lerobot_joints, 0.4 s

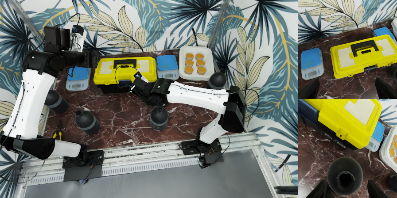R joints 60 84 71 -54 39 19, 255 -74 200, 69 -4 -73, 38 -83 41, 62. L joints -19 79 100 -60 0 0, 351 190 368, 73 -24 -64, -31 -95 0, 86. Camera -181 -28 852, 51 -4 -86, -10 -99 -2
{"right_j1.pos": 59.8, "right_j2.pos": 83.8, "right_j3.pos": 71.0, "right_j4.pos": -53.5, "right_j5.pos": 39.2, "right_j6.pos": 19.1, "right_grip.pos": 69, "left_j1.pos": -18.8, "left_j2.pos": 79.0, "left_j3.pos": 100.3, "left_j4.pos": -60.2, "left_j5.pos": -0.1, "left_j6.pos": -0.2, "left_grip.pos": 96}

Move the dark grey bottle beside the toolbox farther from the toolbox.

{"right_j1.pos": 57.9, "right_j2.pos": 83.4, "right_j3.pos": 68.6, "right_j4.pos": -48.8, "right_j5.pos": 36.3, "right_j6.pos": 16.9, "right_grip.pos": 68, "left_j1.pos": -18.8, "left_j2.pos": 79.0, "left_j3.pos": 100.3, "left_j4.pos": -60.2, "left_j5.pos": -0.1, "left_j6.pos": -0.2, "left_grip.pos": 96}
